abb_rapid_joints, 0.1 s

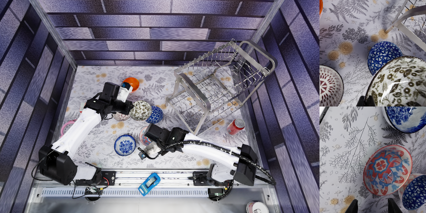R joints 67 84 68 -53 4 -61, 146 -10 137, 20 29 -94, 78 53 33, 35. L joints -22 83 70 -43 18 -6, 328 122 179, 39 -48 -79, -43 -85 30, 5. Camera -86 -17 980, 46 -1 -89, 0 -100 1
T_ROB_R: MoveAbsJ [66.7,83.6,68.2,-53.4,4.4,-60.7], vmax, fine, tool0;
T_ROB_R: g_MoveTo 34.8;
T_ROB_L: MoveAbsJ [-21.7,83.0,69.8,-42.8,18.2,-5.6], vmax, fine, tool0;
T_ROB_L: g_MoveTo 4.9;

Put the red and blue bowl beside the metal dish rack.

T_ROB_R: MoveAbsJ [73.0,82.6,59.8,-47.3,17.0,-51.4], vmax, fine, tool0;
T_ROB_R: g_MoveTo 36.2;
T_ROB_L: MoveAbsJ [-22.2,90.5,75.9,-39.6,10.0,-17.2], vmax, fine, tool0;
T_ROB_L: g_MoveTo 0.0;
